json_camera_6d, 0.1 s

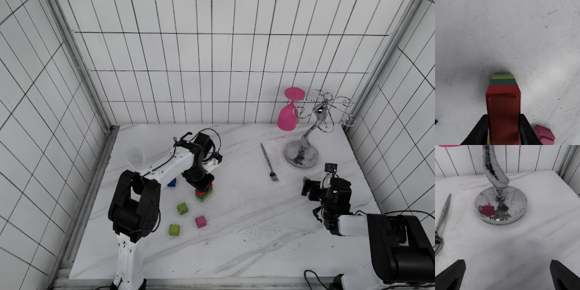R 380 136 966, 6 -40 91, 100 9 -3, 94. L -56 158 957, 15 58 80, 76 45 -47, 31. Camera 897, 1 -65 -76
{"right": {"position": [0.380, 0.136, 0.966], "rotation": [0.071, -0.911, -0.405, 0.996, 0.090, -0.028], "gripper": 0.094}, "left": {"position": [-0.056, 0.158, 0.957], "rotation": [0.637, -0.673, 0.376, 0.757, 0.453, -0.471], "gripper": 0.031}}

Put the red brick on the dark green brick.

{"right": {"position": [0.380, 0.135, 0.966], "rotation": [0.070, -0.911, -0.406, 0.996, 0.090, -0.028], "gripper": 0.094}, "left": {"position": [-0.056, 0.162, 0.960], "rotation": [0.636, -0.669, 0.386, 0.759, 0.449, -0.471], "gripper": 0.000}}
